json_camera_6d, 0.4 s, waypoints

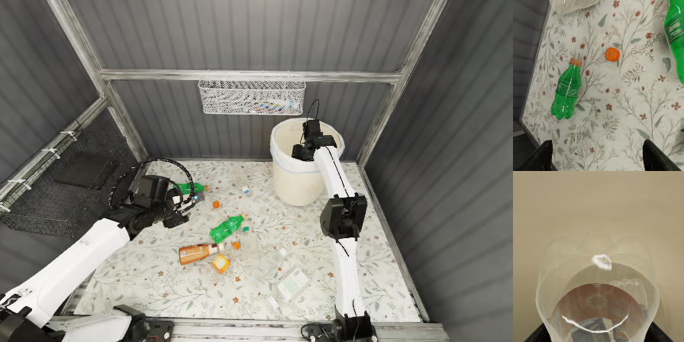R 201 -56 922, -1 13 99, 98 19 -1, 59. L -252 119 730, 18 4 98, 36 93 -11, 66. Camera 809, -1 -68 -74
{"right": {"position": [0.201, -0.056, 0.922], "rotation": [0.193, -0.973, 0.129, 0.981, 0.193, -0.014], "gripper": 0.059}, "left": {"position": [-0.252, 0.119, 0.730], "rotation": [0.915, -0.374, -0.155, 0.360, 0.927, -0.108], "gripper": 0.066}}

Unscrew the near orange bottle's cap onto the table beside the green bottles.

{"right": {"position": [0.199, -0.032, 0.934], "rotation": [0.192, -0.959, 0.209, 0.981, 0.189, -0.034], "gripper": 0.019}, "left": {"position": [-0.255, 0.108, 0.724], "rotation": [0.932, -0.306, -0.193, 0.307, 0.951, -0.025], "gripper": 0.066}}
